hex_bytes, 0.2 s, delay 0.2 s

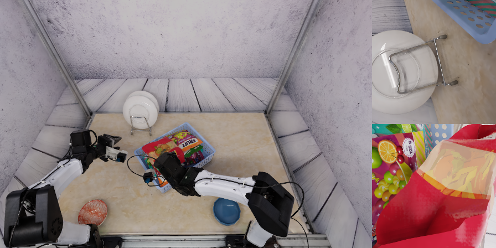R -84 720 431, -30 55 78, -27 -83 48, 53. L -325 726 526, 43 53 73, -26 85 -47, 46. Camera 893, -1 75 66, 100 1 0

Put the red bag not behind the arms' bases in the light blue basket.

8017FF7FB800800800D5F8077FB7FF800800800767
